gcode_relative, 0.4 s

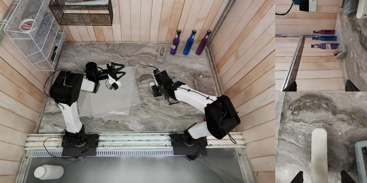R 295 -140 76, 50 18 -85, 33 -94 0, 50. L 387 69 148, 29 -96 -1, -2 1 -100, 68. Camera -165 -12 924, 46 -1 -89, -1 -100 0

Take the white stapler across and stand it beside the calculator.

T1 G91 G1 X-24.3 Y-29.3 Z59.7 A3.3 B-8.2 C-0.1 S49.9
T2 G91 G1 X0.0 Y0.0 Z0.0 A0.0 B0.0 C0.0 S69.5
